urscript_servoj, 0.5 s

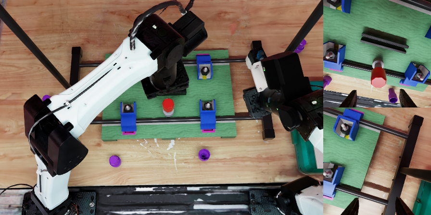R joints 22 65 51 -48 4 1, 261 -215 141, 46 11 -88, 31 -95 5, 49. L joints -48 119 117 -87 -1 -64, 272 14 157, 2 -1 -100, 29 -96 1, 53. Camera -7 3 846, 32 3 -95, -1 -100 -3
servoj([0.3887, 1.1357, 0.8854, -0.8328, 0.0689, 0.0241]) # right
rq_move(121) # right
servoj([-0.8354, 2.0763, 2.0378, -1.5141, -0.0112, -1.1164]) # left
rq_move(113) # left

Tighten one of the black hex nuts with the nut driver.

servoj([0.3644, 1.1665, 0.9107, -0.9171, 0.0026, -0.0011]) # right
servoj([-0.8399, 2.0880, 2.0005, -1.4829, -0.0043, -1.0953]) # left
rq_move(110) # left
